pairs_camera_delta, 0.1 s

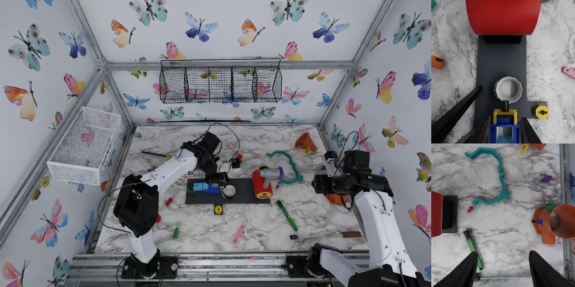R 407 155 763, 0 19 98, 100 0 0, 65. L 32 147 837, 53 53 67, 2 78 -63, 34. Camera 881, 0 -63 -77

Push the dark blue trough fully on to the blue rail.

R: position x=+0 y=+0 z=+0 grip=-1 | L: position x=-1 y=+3 z=+3 rotation rx=-0.4 ry=-0.5 rz=+0.3 grip=+1
